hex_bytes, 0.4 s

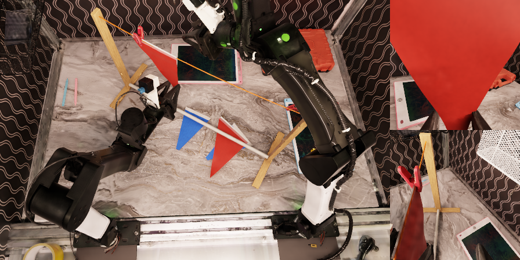R -11 503 455, -75 46 48, 52 -4 85, 41. L -73 678 408, 51 0 86, 83 -25 -49, 34. Camera 866, -1 93 37, 100 1 0

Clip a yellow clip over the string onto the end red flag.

62490A6D77D468C7D88C382179F8048007FF810B2D
